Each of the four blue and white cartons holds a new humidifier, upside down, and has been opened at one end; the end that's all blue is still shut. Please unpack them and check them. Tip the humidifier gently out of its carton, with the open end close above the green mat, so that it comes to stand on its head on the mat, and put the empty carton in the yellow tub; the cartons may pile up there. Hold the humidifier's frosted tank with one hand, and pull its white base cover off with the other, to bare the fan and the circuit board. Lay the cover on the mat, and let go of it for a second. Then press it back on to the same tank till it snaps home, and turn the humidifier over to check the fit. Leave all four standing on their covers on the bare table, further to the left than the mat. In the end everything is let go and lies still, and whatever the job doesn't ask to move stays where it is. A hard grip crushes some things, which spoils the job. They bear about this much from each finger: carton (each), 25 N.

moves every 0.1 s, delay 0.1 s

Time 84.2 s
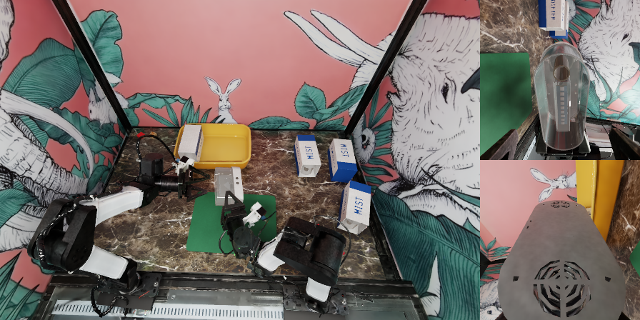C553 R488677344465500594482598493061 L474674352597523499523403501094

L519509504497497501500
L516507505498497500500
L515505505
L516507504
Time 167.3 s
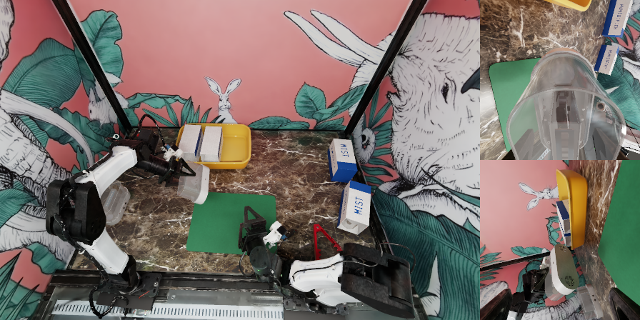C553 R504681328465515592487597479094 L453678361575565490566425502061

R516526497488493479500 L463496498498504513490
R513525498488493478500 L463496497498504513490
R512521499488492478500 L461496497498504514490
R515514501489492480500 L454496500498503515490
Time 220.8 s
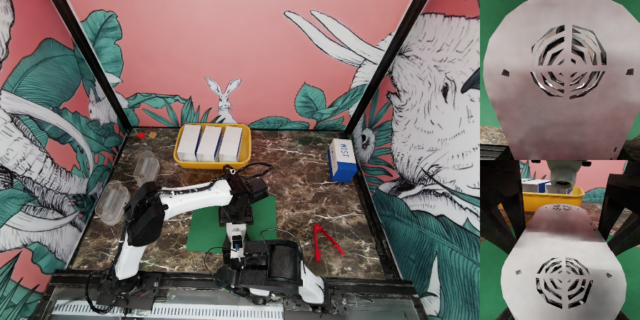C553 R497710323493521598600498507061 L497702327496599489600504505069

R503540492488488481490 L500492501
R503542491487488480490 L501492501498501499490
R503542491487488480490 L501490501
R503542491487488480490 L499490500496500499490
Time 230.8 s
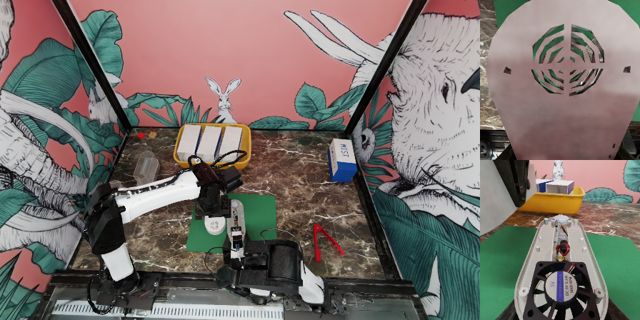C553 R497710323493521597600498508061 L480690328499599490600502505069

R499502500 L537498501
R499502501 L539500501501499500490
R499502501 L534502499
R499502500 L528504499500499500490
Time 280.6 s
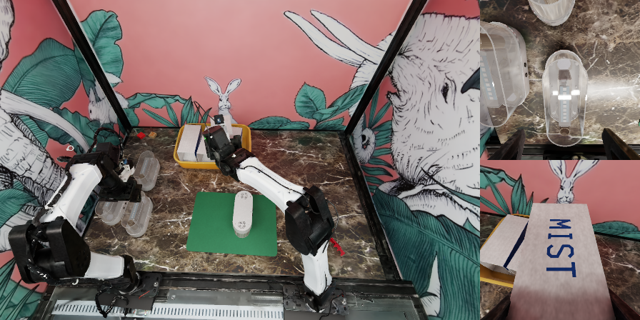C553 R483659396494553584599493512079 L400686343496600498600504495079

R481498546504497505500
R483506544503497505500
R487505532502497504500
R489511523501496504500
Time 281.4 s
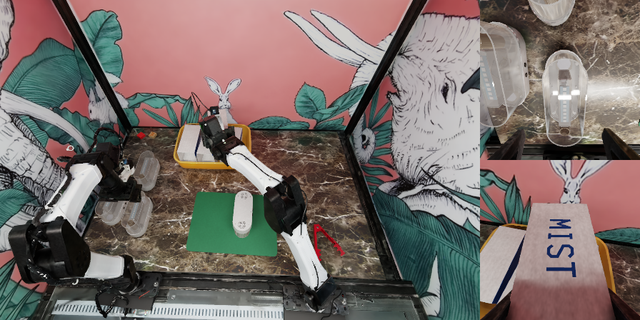C553 R479668412495555583599494510079 L400686343496600498600504495079

R493502513503496505500
R492501512503496505500
R492501513503497505500
R492500513503497506500
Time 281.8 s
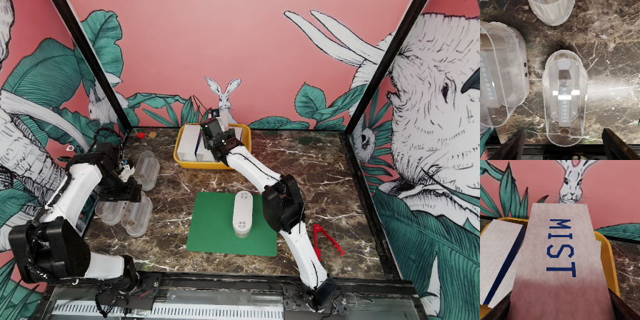C553 R479673413496557582599493510079 L400686343496600498600504495079

R492499512503497506500
R493501511503497505500
R493504511502497505500
R493504511502497505500
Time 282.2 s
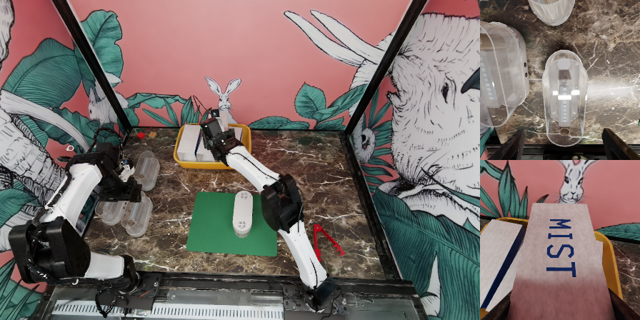C553 R479674414496557582599493510079 L400686343496600498600504495079

R494504510502497505500
R494504509502496505500
R494504508502496505500
R494504508502496505500
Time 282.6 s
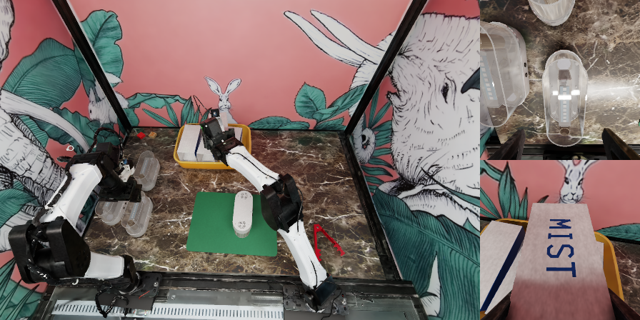C553 R479674414495557582599494510079 L400686343496600498600504495079

R494504508502497504500
R494503507502497504500
R495502504502498503500
R496501501
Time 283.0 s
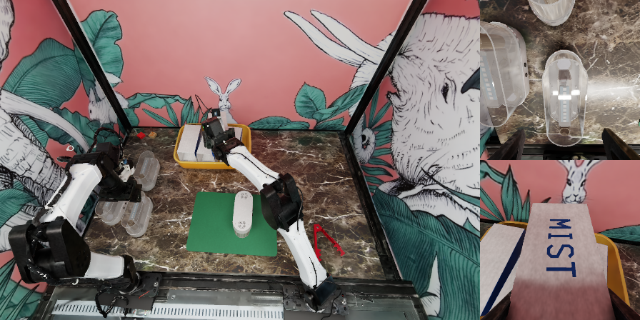C553 R478675416492556583599497511079 L400686343496600498600504495079

R498500500
hold
hold
hold
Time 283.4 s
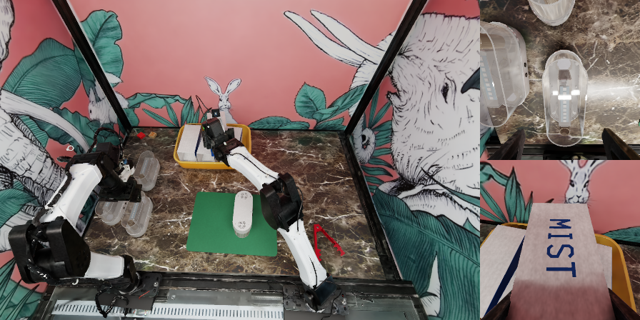C553 R477675417490555583599498513079 L400686343496600498600504495079

hold
R501500499499500499517 L500500500501500500515
R501500499499500499517 L500500500501500500515
R502496496499501499511 L500500500501500500508
R503492493
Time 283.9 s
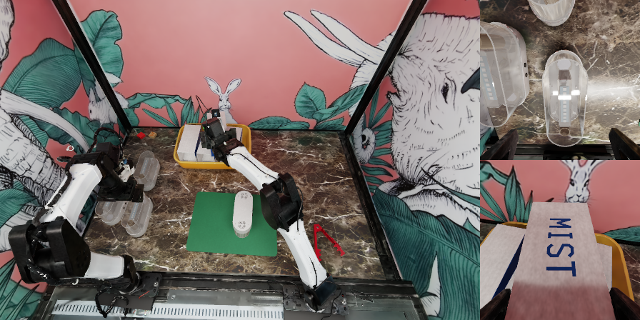C553 R477675416491556583599498513094 L400686343496600498600504495094

R503477487502502500500
R505462482504503502500
R505456484505503503500
R505446475508503505500
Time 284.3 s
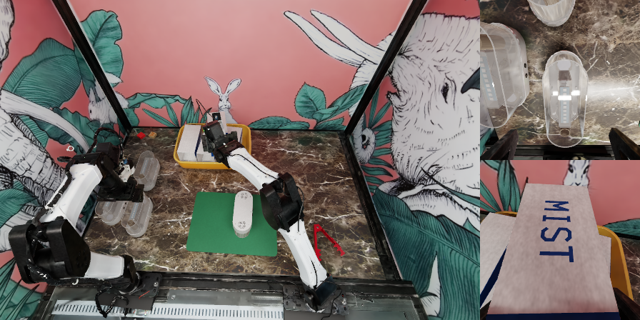C553 R479678413493559581599495512094 L400686343496600498600504495094

R507448466509504506500 L500499499500499500500
R507458469508504505500
R506463469509505506500 L504500499500497500500
R508470468509506506500 L507500499500496499500
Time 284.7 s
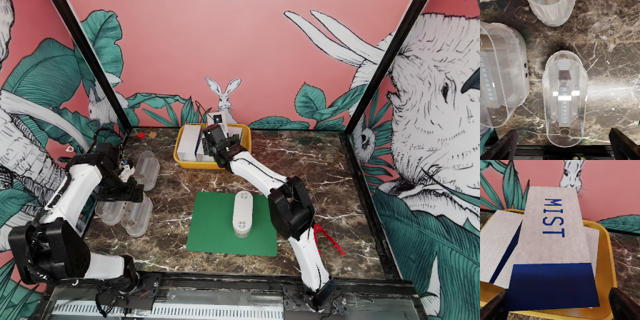C553 R481672404494558581599495511094 L400686343496600499600504496094

R512478462508507505500 L508500498499495499500
R512476461509507505500 L516500498499496499500
R511474461510507506500 L522500498499496499500
R512475461510507507500 L527500497499496499500
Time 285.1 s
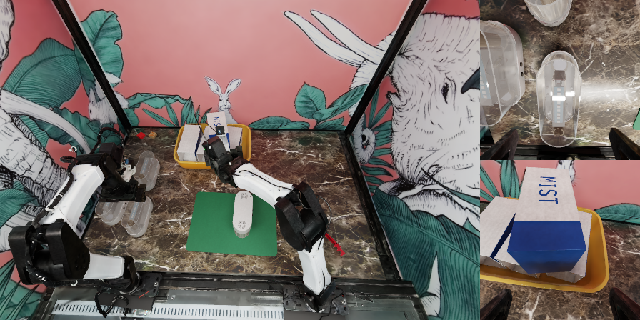C553 R485675390497557582599493508094 L405686343497600499600503498094

R509473474509506507500 L518500496499496500500
R509475475509506507500 L521500496499496500500
R511478472509507506500 L527500495498496500500
R514484462507507505500 L535500495498498499500
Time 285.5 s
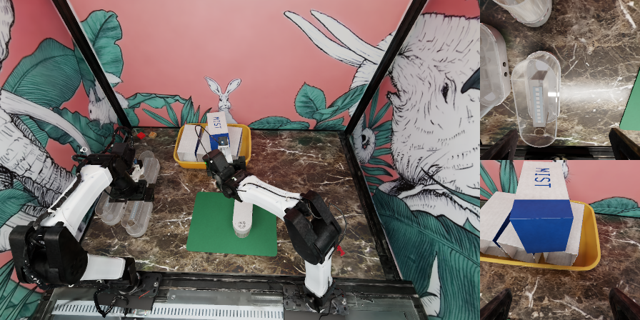C553 R488676381499555583600494505094 L412685343498600499600502499094

R509481472507506505500 L524500496498497500500
R510480473508506506500 L524500497498496500500
R513483471508507506500 L528500497498496500500
R516489462507507505500 L536500497
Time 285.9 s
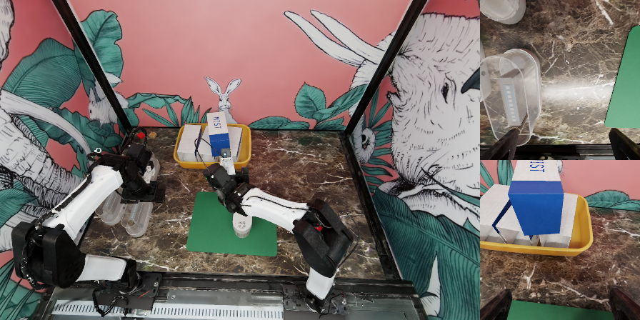C553 R491677370501554584600494502094 L422685341500600499600500498094

R511484472507506505500 L526500500499497501500
R512484473507507505500 L525498502499496501500
R514486471507508505500 L528497503500497500500
R518492462506508504500 L536497504
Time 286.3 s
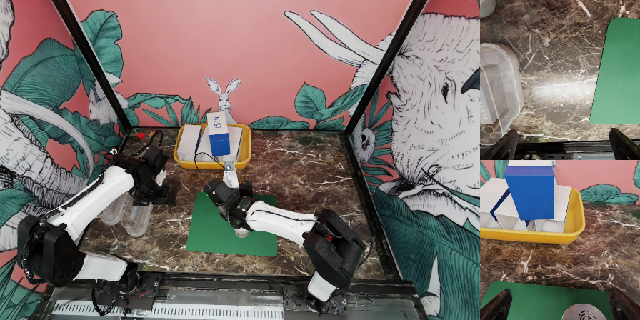C553 R494679360503553585600494500094 L432686339501600497600499497094

R515490471505507503500 L527498503
R517491471505508503500 L526499504500497501500
R520493469505509503500 L529499504500497501500
R523498460505508502500 L536498504
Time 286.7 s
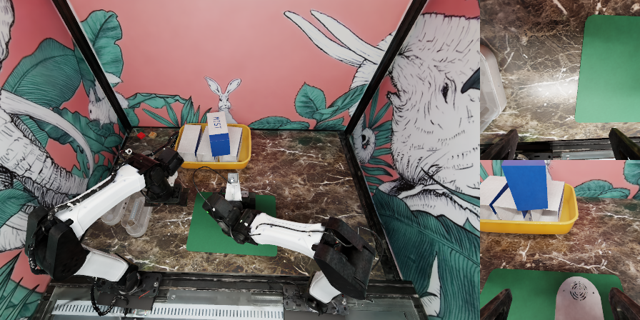C553 R496680350505551586600496496094 L442686339502600496600498496094

R520495469504507501500 L528499504
R519495470505507502500 L528499504500497501500
R519495467506507503500 L531499504
R519498460506507503500 L538499503500498501500
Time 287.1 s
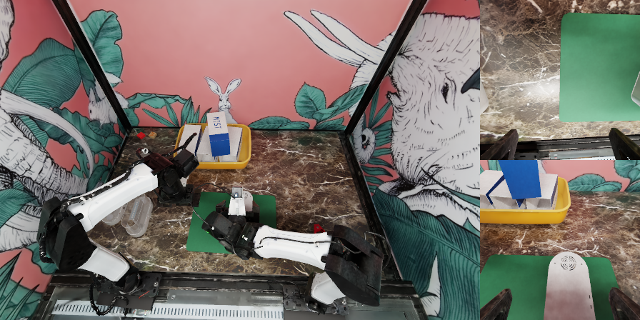C553 R500683339507550586600497494094 L452686338502600496600497495094

R516500460506505502500 L542500501
R513502464506504502500 L542500500500498501500
R512504467506503501500 L539500501
R511513473505503499500 L539500500499498502500
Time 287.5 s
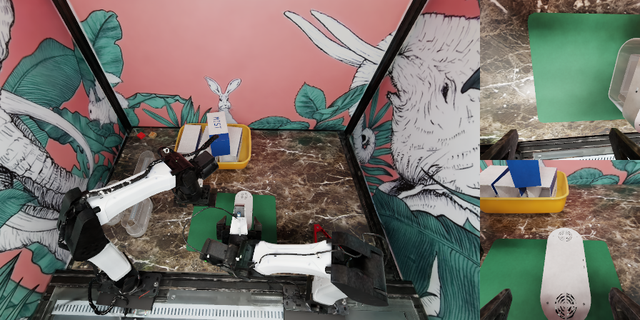C553 R500686326505550587600500494094 L467685337504600495600496493094

R511522478505503497500 L540501500
R512525483504503496500 L538502500499499502500
R511513490505503497500 L538503498
R508499496505502500500 L537503498499500503500
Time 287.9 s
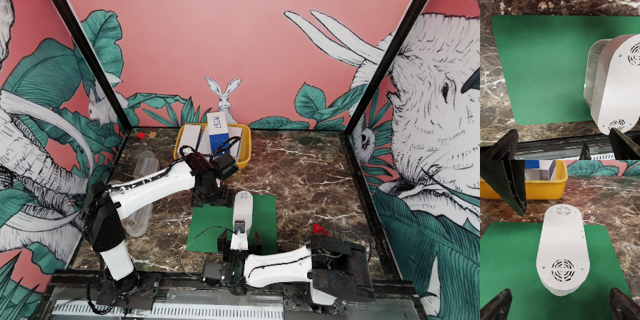C553 R501695318507550586600498494094 L481685337505600495600494492094

R507491500506502500500 L537502499
R506490501506501499500 L525503500
R506490501505501498500 L518504500499499503500
R506490501505500497500 L514504500499499503500
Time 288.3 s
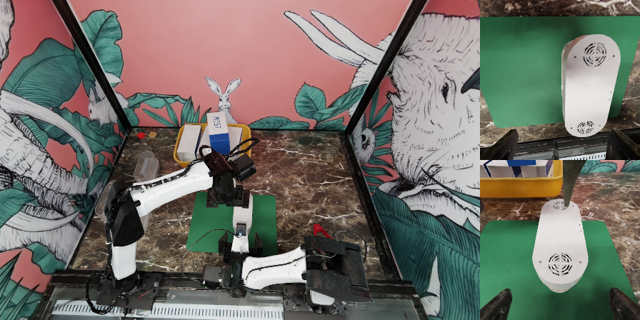C553 R502696318508549587600500492094 L493685337507600495599493491094

R505492500504500498500 L517504500
R503493500503500499500 L517505499
R502495500 L514506499
R501497501 L510506499499500503500
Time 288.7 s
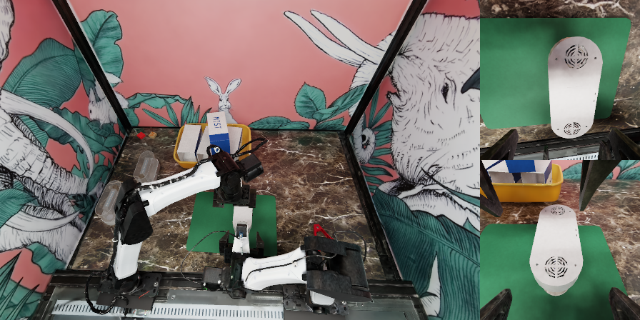C553 R503695318509546588600497491094 L498684337507600495599492491094

R500498500 L508506500
L508506499
L509506499
L509506499
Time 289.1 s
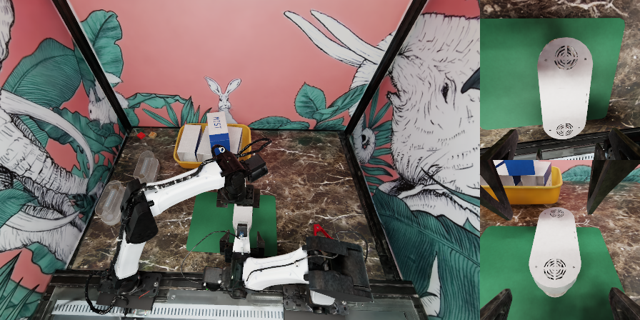C553 R503694318509545589600498491094 L501684337508600495599492491094

L506506499
L502507500500500503500
L500507500500500503500
L500507500500500503500
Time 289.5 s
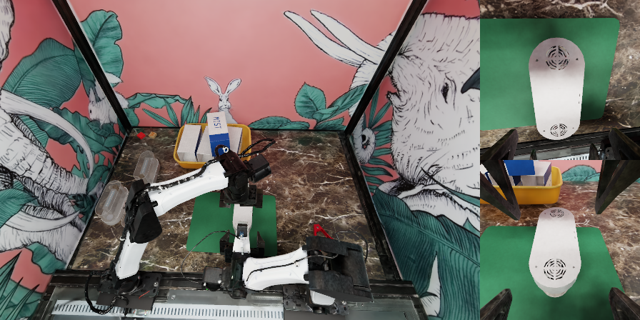C553 R503694318509545589600498491094 L503684337508600495599492491094

L499507499499500504500
L499507499499500504500
L499506500500500503500
L499504501
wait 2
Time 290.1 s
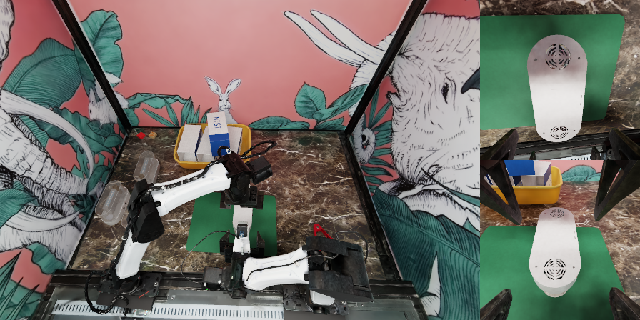C553 R503694318509545589600498491094 L503686336506600494599494491094

hold
hold
hold
hold
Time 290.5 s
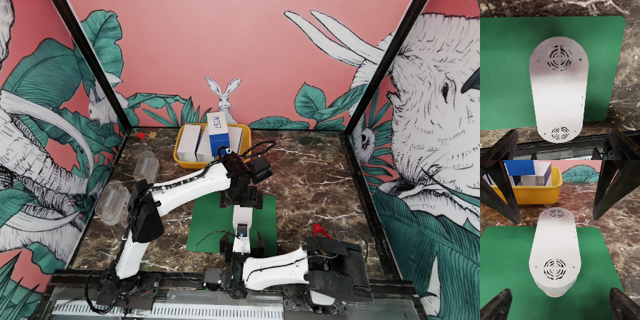C553 R503694318509545589600498491094 L503686337505600495599494491094

hold
R490501506504499503500 L502504500
R480501511509497507500 L503508500
R486513518512498503500 L502519498498500502500
R495521521514499497500 L501527496497500504500
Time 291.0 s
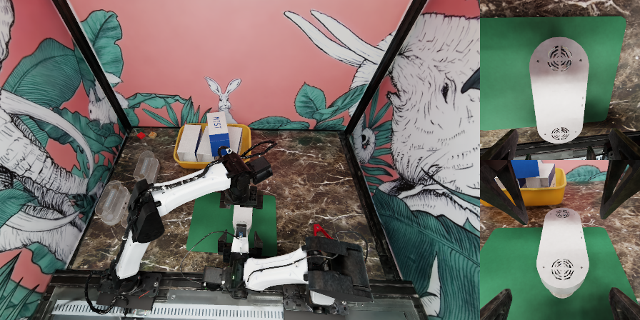C553 R500695319505543590600503494094 L503686337505600495599495491094

R502523522514501493500 L500531495497500505500
R500518520513501496500 L499529494497500505500
R496511518513501500500 L500524495498500503500
R496508516511501502500 L500519496498500502500
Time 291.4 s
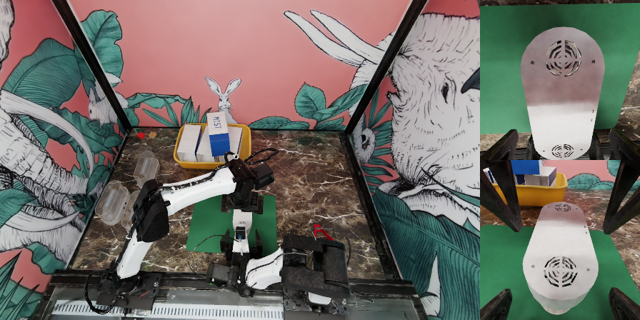C553 R502704323506534594600495495094 L503694335500600492600499491094

R496505514510501502500 L500517497
R497502512509502503500 L500515497499500502500
R497501511508502503500 L499514497
R499501510507502502500 L499514497498500502500
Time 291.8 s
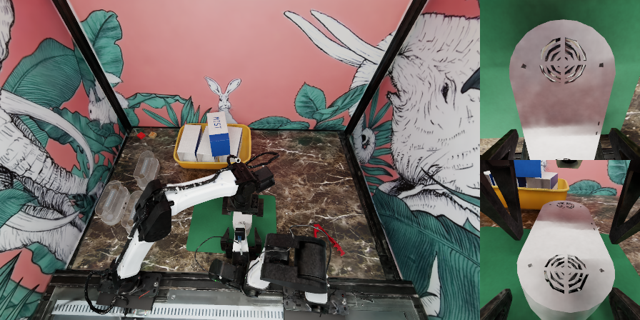C553 R502708326505528596600496496094 L503698335499600492600500491094

R501502509506503501500 L498513497
R502503508506503501500 L498514497498500502500
R503503507505503501500 L498512497
R504502506504502501500 L498510497
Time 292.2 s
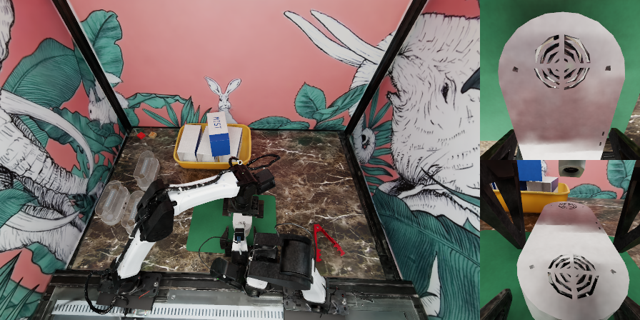C553 R501710328505523597600497495094 L503700335498600491600502491094

R503499505503502501500 L498508497
R503498504502502501500 L498506497
R503499504 L498506497
R504500503 L498506497
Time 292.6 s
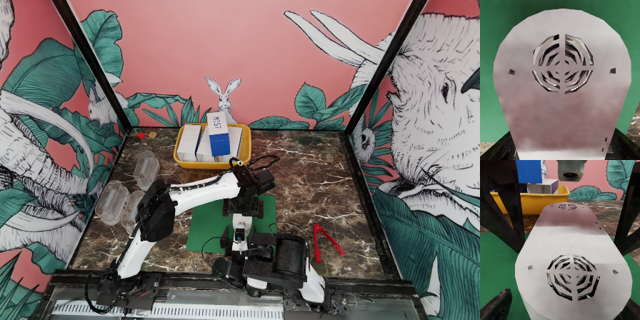C553 R501710329505522597600498495095 L503701335497600491600502491094

R504500503 L499505498
R503501502 L500502498
R503502502
R502502501
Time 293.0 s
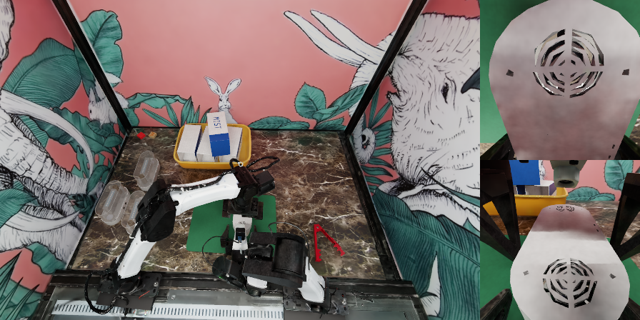C553 R502710329506521597600498494095 L503702334496599490600503491094

hold
hold
hold
R500500500500500500460 L500500499499500500460
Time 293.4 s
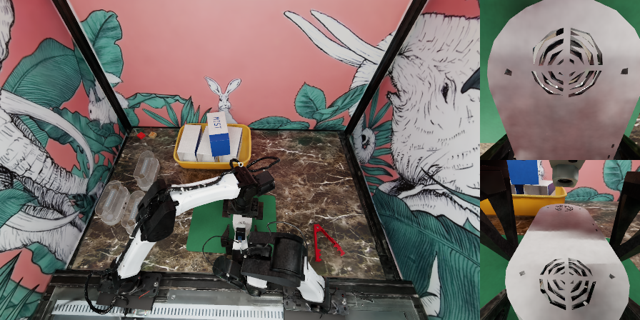C553 R502710330507521598600498493095 L503702334497599490600502491094

R500500500500500500460 L500500499499500500460
R500500500500500500460 L500500500500500501460
R499500500500500500460 L501500500500500500460
R499500500500500500460 L501500501500500500460
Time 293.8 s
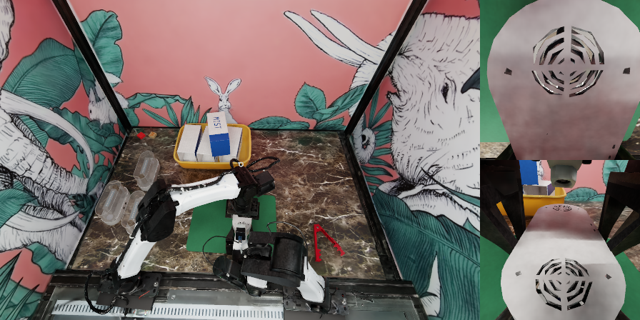C553 R502710330507521598600498493061 L503702334496599490600503491069

R499500500500500500460 L501500500500500500460
hold
hold
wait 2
R500509498497497496490
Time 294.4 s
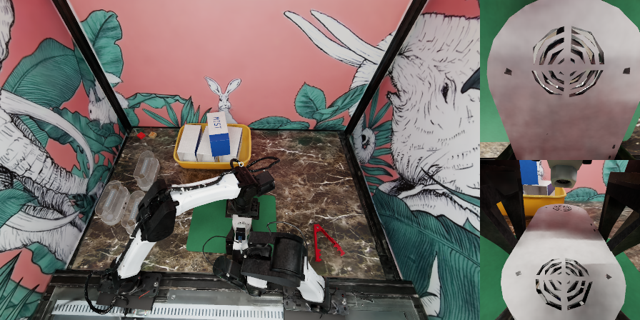C553 R502710330507521598600498493061 L503702334496599490600503491069

R500518497493494493490
R500518497493494493490
R501525495491492490490 L500498500
R502530494489491489490 L500497500499500500490
R502533493487490488490 L500496500
R502536492486489486490 L500494500498500500490
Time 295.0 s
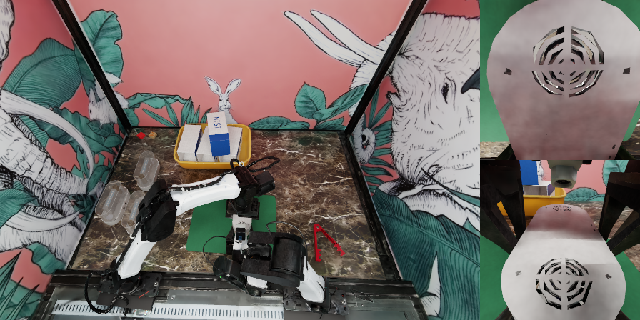C553 R502710330507521598600498493061 L503702334495599490599504491069

R503539491485489485490 L500493500
R503542491484488484490 L500492500498500499490
R503544490483487483490 L500491500497500498490
R503544490483487483490 L500488500497500498490
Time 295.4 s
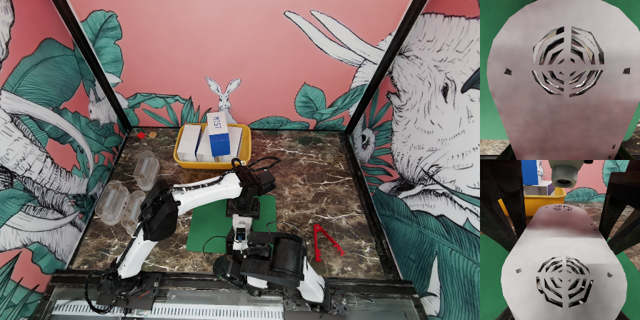C553 R502710330507521598600498493061 L503702334494599489599505491069

R504544490483487483490 L500485500496500498490
R504544490483487483490 L500486499496500498490
R504544490483487483490 L501486499496500497490
R503544490483487483490 L501487499497500497490
